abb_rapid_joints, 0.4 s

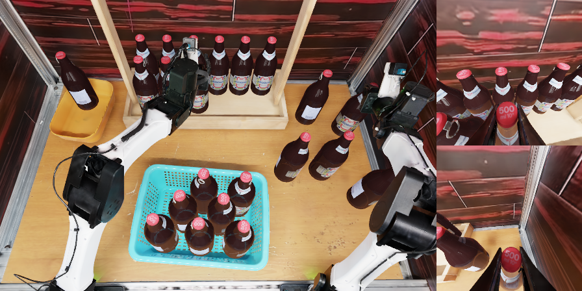R joints -25 110 80 11 -18 -6, 542 -494 221, 94 -8 -34, -9 -100 0, 28. L joints -29 133 111 8 -21 -6, 618 29 238, 97 -13 -23, -13 -99 1, 29. Camera -7 -12 867, 48 -4 -88, -1 -100 3
T_ROB_R: MoveAbsJ [-24.9,110.5,79.8,10.6,-18.5,-6.2], vmax, fine, tool0;
T_ROB_R: g_MoveTo 28.5;
T_ROB_L: MoveAbsJ [-29.1,132.5,111.4,8.0,-20.9,-6.4], vmax, fine, tool0;
T_ROB_L: g_MoveTo 28.7;

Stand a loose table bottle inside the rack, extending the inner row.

T_ROB_R: MoveAbsJ [-25.0,109.5,80.6,14.1,-18.5,-6.0], vmax, fine, tool0;
T_ROB_R: g_MoveTo 0.0;
T_ROB_L: MoveAbsJ [-29.1,132.4,111.9,5.9,-21.2,-6.3], vmax, fine, tool0;
T_ROB_L: g_MoveTo 0.0;
